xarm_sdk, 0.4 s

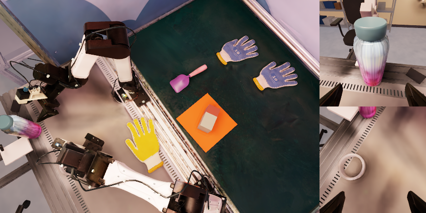R -313 137 132, -30 51 -81, 87 50 -1, 98. L -398 389 133, -94 -12 -31, -12 99 -1, 98. Camera -103 -73 898, 16 24 -96, 83 -56 0
right.set_servo_cartesian([-313.2, 136.6, 132.4, -179.3, -36.2, 119.7])
right.set_gripper_position(841)
left.set_servo_cartesian([-397.5, 388.7, 132.6, -177.8, -71.7, -175.0])
left.set_gripper_position(845)

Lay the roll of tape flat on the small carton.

right.set_servo_cartesian([-358.9, 129.7, 104.5, -180.3, -33.1, 126.4])
right.set_gripper_position(850)
left.set_gripper_position(850)
